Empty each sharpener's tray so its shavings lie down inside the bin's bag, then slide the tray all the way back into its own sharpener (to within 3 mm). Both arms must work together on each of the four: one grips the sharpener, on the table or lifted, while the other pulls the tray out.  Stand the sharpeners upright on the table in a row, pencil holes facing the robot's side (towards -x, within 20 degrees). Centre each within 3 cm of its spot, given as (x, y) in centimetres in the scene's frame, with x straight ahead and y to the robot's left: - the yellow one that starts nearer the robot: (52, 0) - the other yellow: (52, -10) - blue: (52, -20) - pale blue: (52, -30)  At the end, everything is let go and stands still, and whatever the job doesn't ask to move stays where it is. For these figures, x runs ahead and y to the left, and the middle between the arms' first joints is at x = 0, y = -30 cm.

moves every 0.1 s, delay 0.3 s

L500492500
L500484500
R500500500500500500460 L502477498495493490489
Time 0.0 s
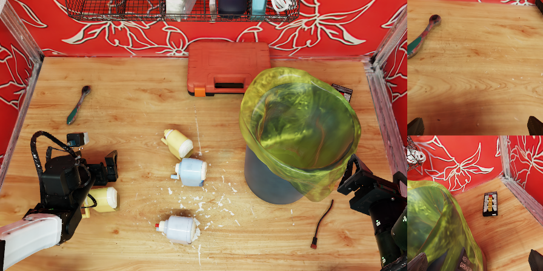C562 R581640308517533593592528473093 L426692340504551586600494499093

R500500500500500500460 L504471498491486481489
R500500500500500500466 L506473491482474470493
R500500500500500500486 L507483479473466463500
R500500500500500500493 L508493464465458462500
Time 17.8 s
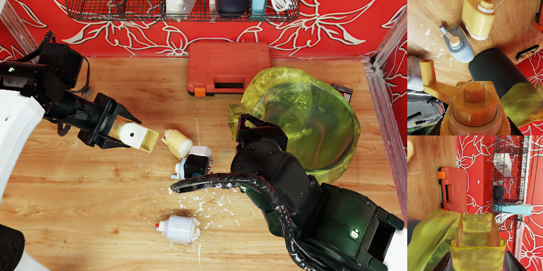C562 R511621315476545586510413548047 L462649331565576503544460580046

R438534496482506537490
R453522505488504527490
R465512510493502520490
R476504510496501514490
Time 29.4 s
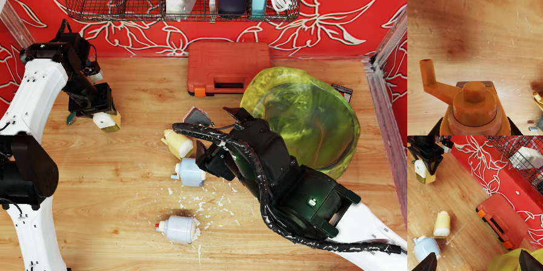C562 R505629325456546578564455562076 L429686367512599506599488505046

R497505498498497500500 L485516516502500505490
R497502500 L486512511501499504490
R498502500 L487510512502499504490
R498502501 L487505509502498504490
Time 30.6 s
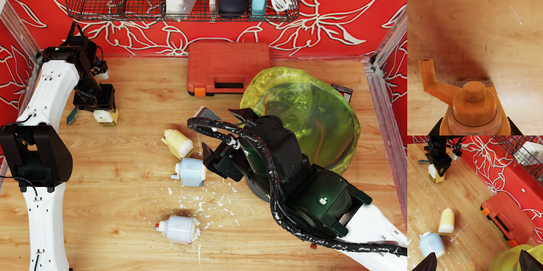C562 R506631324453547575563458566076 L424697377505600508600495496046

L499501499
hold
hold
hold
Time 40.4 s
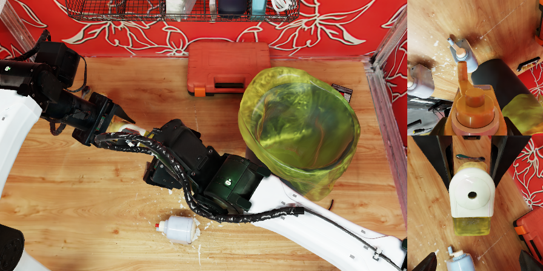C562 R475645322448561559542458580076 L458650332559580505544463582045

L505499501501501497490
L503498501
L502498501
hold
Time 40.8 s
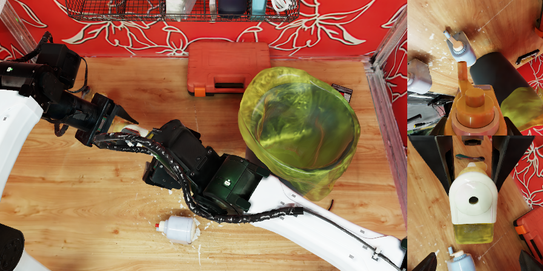C562 R475645322448561560543458580076 L460650331564577503543461581045

hold
hold
hold
hold
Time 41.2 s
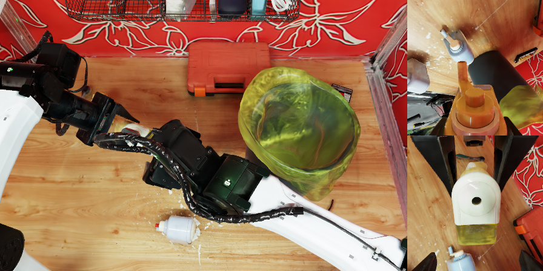C562 R475645322448561560542458580076 L461649332564576504543459581045

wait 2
R499504504500498500500
R498507508499497501500
R494510512
R491511513
R491509513
R491505511502498502500
R492498509502498503500
R494496509503498503500
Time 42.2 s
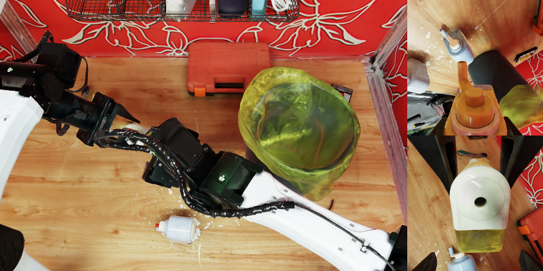C562 R474650324449564558541459582076 L461649332565576504543459580045

R496495507502498503500
R498496506502499503500
R498496506
R499497505
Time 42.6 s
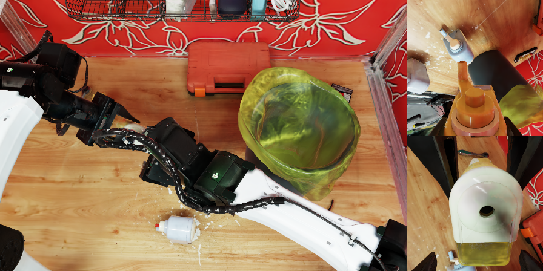C562 R472651325448563558541459581076 L461649332565576504543459580045

R499498505
R500498505
R500499504
hold
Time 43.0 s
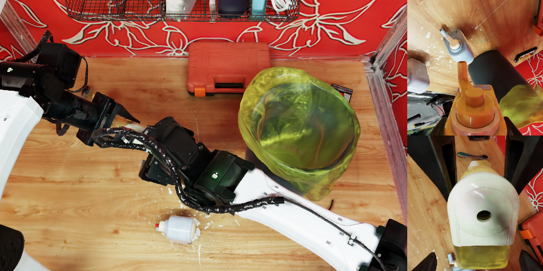C562 R472650326447562558542459581076 L461649332565576504543459580045

hold
R500502499
R500503499
R501503499
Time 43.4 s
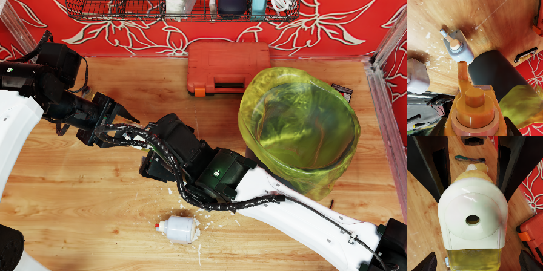C562 R471649327446560559542459581076 L461649332564576504543459580045

R501503499
R501503499
R501503499
R501503499
R501503499499500499460
R501502499499500499460
R501502500500500499460
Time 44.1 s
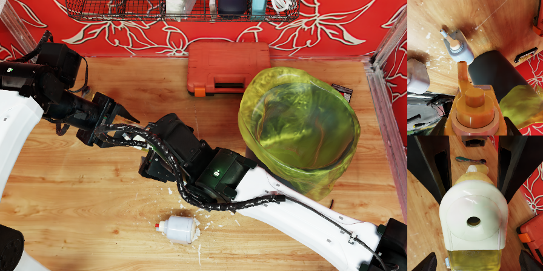C562 R471649327446560559542459581076 L461649332564577504543459580045

R501502500500500499460
R501502500500500499460
R501502500500500499460
R502500499
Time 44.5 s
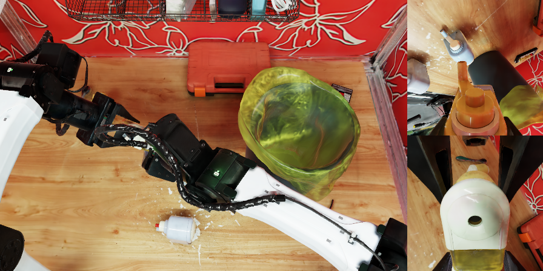C562 R471650327446560558541459581047 L461649332564577504543459580045

R503499497
R506496494
R510493490
R515488485
R521483481
R525477477 L498500501
R527472474 L495501502
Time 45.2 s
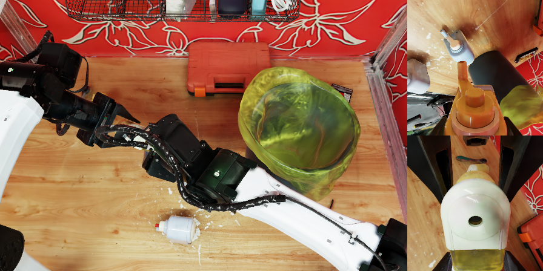C562 R472650326446561558542459581047 L461649331564577503544460580045

R529467470 L491503505
R532465468 L488506509502497504490
R544456472503502498490 L485510514503497506490
R556446476506505498490 L481515519504496509490
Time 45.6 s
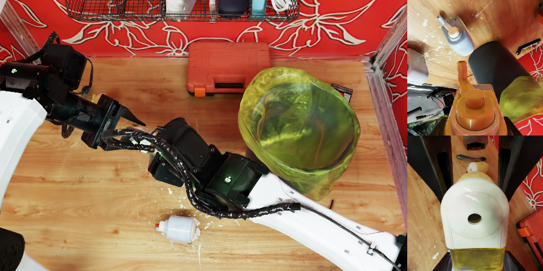C562 R476646322446561558542459581047 L465646328569572499544459580045

R573435484511510497490 L476519524504494511490
R582433496515515495490 L480517518502495509490
R586441510517519491490 L493512509500499505490
R586446516518520489490 L504505502
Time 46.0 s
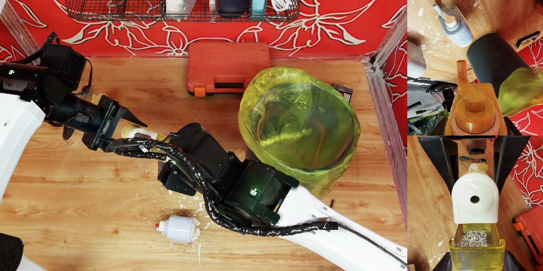C562 R487633314446558560542457580047 L463646329567574503542458580045

R588451518518520483490 L507500499
R591454517518520479490 L508497497500502498490
R589463517515519472490 L506497497500502498490
R586473516512518466490 L504497498
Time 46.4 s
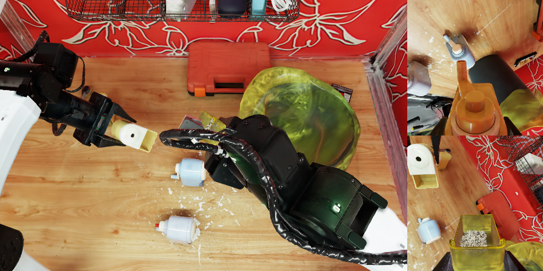C562 R511619319465552577550441563047 L459650332562578505543461581045

R579485514506513458490 L503497499
R573492513501509452490 L503497499
R560497510496500446490 L502497499
R549501509491494442490 L502497499
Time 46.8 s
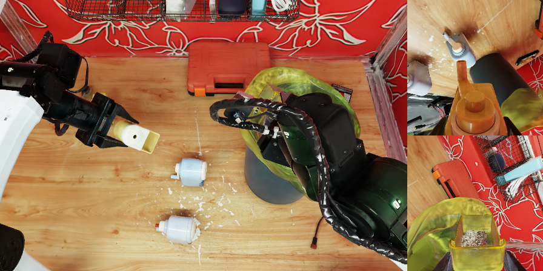C562 R537613326495550587539421547047 L460650332562578504544461581045

R531498503489482440490 L501498499
R519492499489474439490
R511487496490472445490
R508485496492473451490
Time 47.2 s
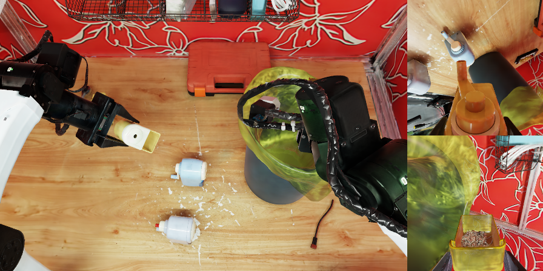C562 R552616330520553582492417556047 L460649332564577504543459580045

R507486496495482467490
R507486496499490480490
R507486496501496490490
R507486496503499495490
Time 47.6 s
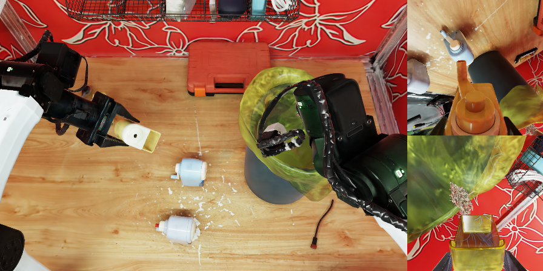C562 R553616330522553582441441555047 L461649332564577504543459580045

R507486496503501497490
R507486496504501499490
R506487496504501500490
R504491497
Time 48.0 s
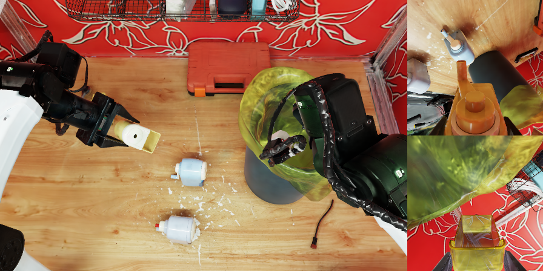C562 R553616330523553582434447553047 L461649332564577504544460581045

R503493498
R501496499
hold
hold
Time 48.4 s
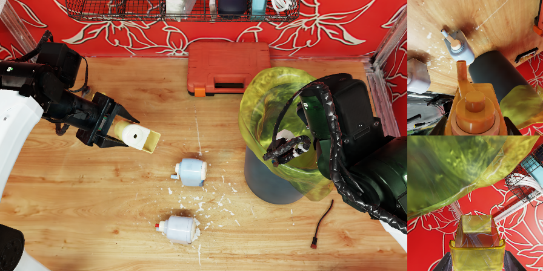C562 R555613329523551583433446552047 L461649332564577504544460581045

hold
R488495497505499510490
R476491493509498520490
R458489487513497535490
R443493484514495545490
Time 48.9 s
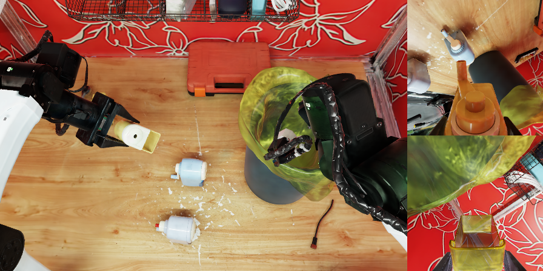C562 R555613329523550583434445552047 L461649332564577504544460581045

R429503483509494555490
R421509484505494561490
R415519484498495565490
R412526483492496566490
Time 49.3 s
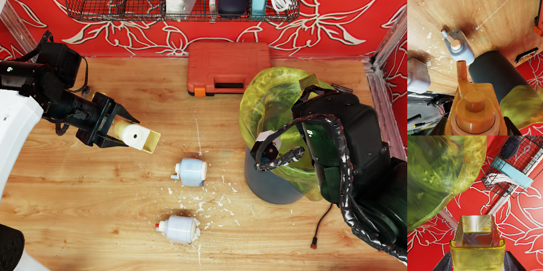C562 R542609323503542591455419538047 L461649332564577504544460581045

R414536484485498563490
R415542484481499560490
R418551487477501554490
R422556487475501548490
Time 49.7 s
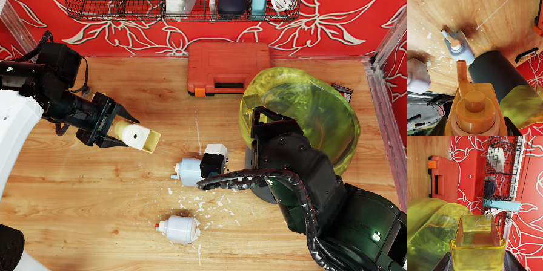C562 R517617317475538589503408540047 L461649332564577504544460581045

R432551492477502540490
R441545495479502535490
R456530502486501526490
R467521507491500518490
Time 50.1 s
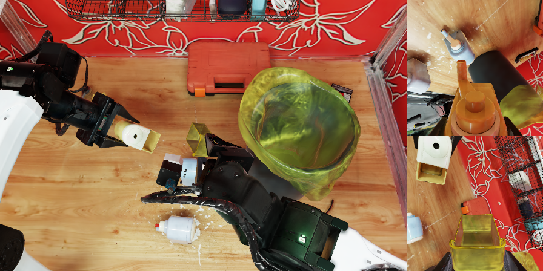C562 R496634313460542581539427557047 L461649332564577504544460581045

R477512507495499512490
R482509506496498508490
R488508504497499505490
R490507502497498504490
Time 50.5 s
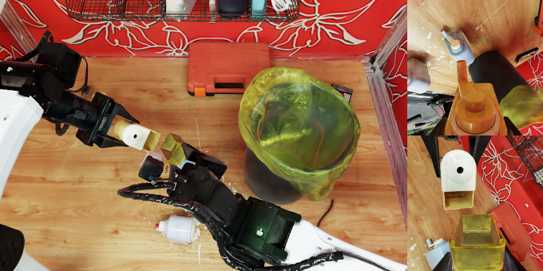C562 R486641315455542579552441562047 L461649332564577504544460581045

R491506500498498504490
R491506500498498503490
R492506500498499503490
R492507499497499502490
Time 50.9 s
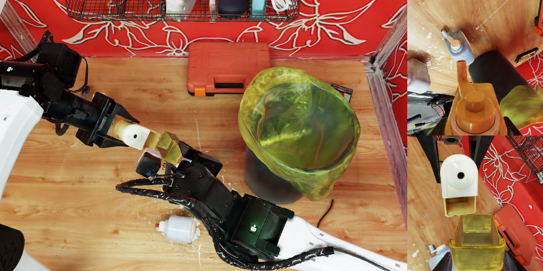C562 R485642316454542578553442562047 L461649332564577504544460581045

R493507499498499502490
R495504499
R497501499
hold
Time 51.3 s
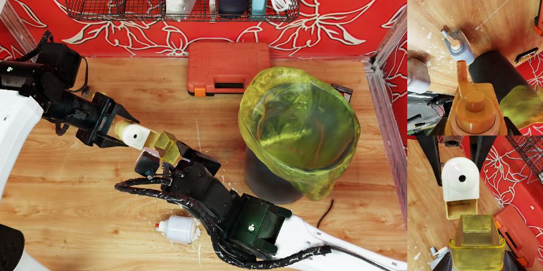C562 R483643316453542578554444563047 L461649332564577504544460581045

R500502499
R501503499
R501503500
R501503500
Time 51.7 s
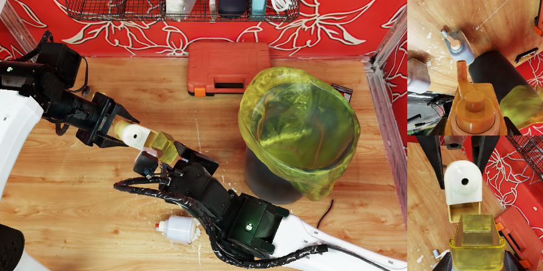C562 R483643316452541577555445563047 L461649332564577504544460581045

R501503500
R501503499
hold
hold
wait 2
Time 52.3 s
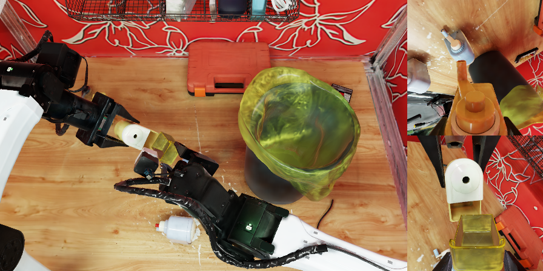C562 R483644316452542577554445564047 L461649332564577504544460581045

R498499503499498502490
R495500506498497504490
R492502507499497504490
R491504508499498503490
R491504506
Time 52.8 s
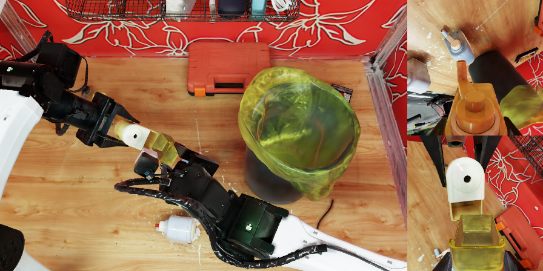C562 R482644317451542576554446565047 L461649332564577504544460581045

R492502505
R492495504
R490489503
R488485503
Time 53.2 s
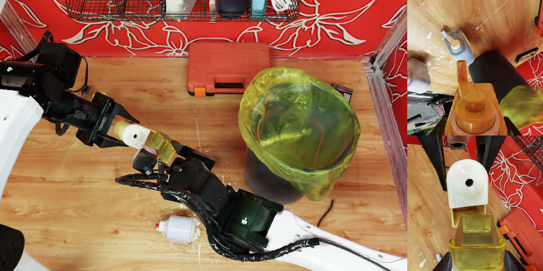C562 R480646318449542575554448566047 L460649332564577504544460581045

R486482502 L502499499
R490485502 L503499498
R492489500 L503499498
R493493498 L502499498
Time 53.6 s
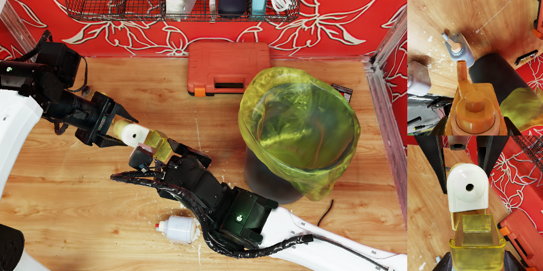C562 R478644320449542575554448566047 L460650332563578505544460580045

R493494497
R493499493
R493504489
R492506486
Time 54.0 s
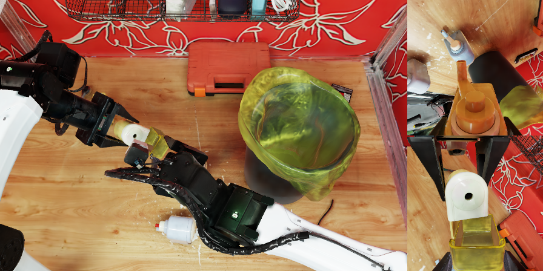C562 R477644320450542575554448566047 L460649332564577504543460581045

R491507485
R494504490 L501500502502501500490
R495505491 L501499503504503500490
R495504492 L502498504507506500490
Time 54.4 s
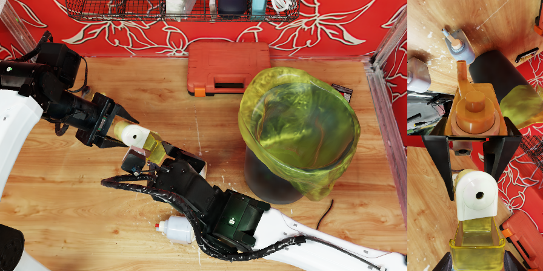C562 R476646318450541576555447565047 L460649331564577503543461581045

R495504493 L503497505509508500490
R495504494 L504497505510509500490
R495503495 L504496506511510500490
R495503496 L505494506512511500490
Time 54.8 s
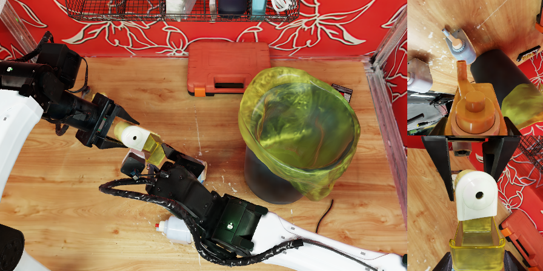C562 R476646317451540577556447564047 L461649331564577503547458578045

R495502498 L505493507513512500490
R495502503 L505493507512510500490
R494503507 L504494506510508500490
R494502507 L503495505507505500490
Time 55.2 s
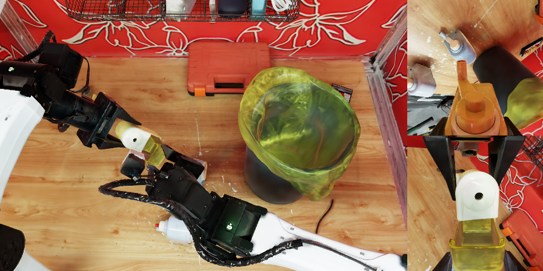C562 R476646317451541577556447564047 L461649331564577503554453569045

R494500504 L502494506505503499490
R495498501 L501494506504501499490
R496497500 L501494506504501499490
R496498500 L501495505504500499490
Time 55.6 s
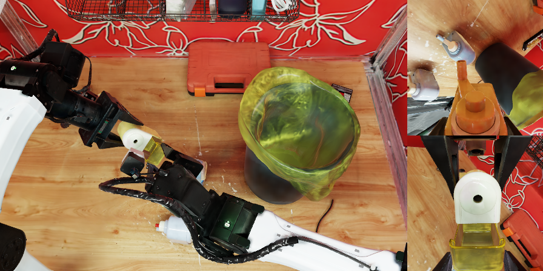C562 R475648318451541577556448564047 L462649331564577502559450564045

R497498500 L501496504503500499490
R497499499 L501497503
R497499498 L501497503
R497500498 L500497502
